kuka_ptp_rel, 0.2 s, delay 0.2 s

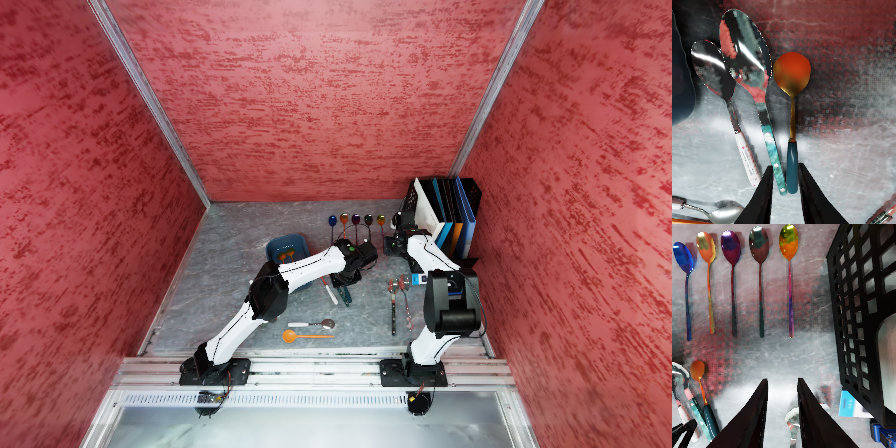R joints 2 96 68 -35 -5 5, 399 -275 110, 44 8 -90, 0 -100 -9, 29. L joints -56 142 129 -75 -10 -75, 290 -90 51, 16 6 -99, 32 -95 -1, 23. Camera -131 -58 901, 64 -1 -77, 0 -100 1

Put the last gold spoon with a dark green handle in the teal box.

R: PTP_REL {A1 0.05, A2 0.16, A3 0.26, A4 -0.29, A5 0.09, A6 -0.09}
R: GRIP(29.1)
L: PTP_REL {A1 0.00, A2 0.00, A3 -0.05, A4 0.05, A5 0.00, A6 0.00}
L: GRIP(21.9)
